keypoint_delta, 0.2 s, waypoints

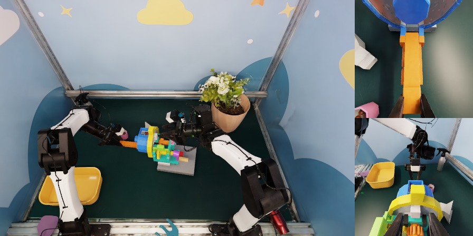R -52 653 461, -96 25 15, 15 -2 99, 37. L -278 802 497, 73 67 -12, -15 -1 -99, 21. Camera 898, 0 77 63, 100 0 0

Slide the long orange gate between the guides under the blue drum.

R500500500501500504499500495 L510499499503500521497500478
